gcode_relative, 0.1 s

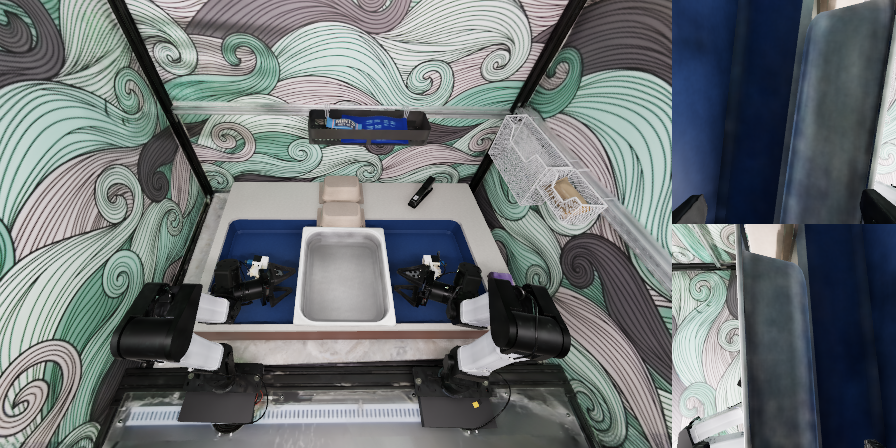R 248 -178 125, 34 94 -9, -6 -8 -100, 91. L 249 153 101, 40 -88 -25, 16 -20 97, 92. Camera -142 21 857, 63 -1 -77, 2 -100 2

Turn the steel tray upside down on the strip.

T1 G91 G1 X0.1 Y-0.5 Z0.0 A0.0 B0.0 C0.0 S92.0
T2 G91 G1 X-1.8 Y-0.4 Z-1.0 A-0.6 B0.4 C-0.5 S92.0
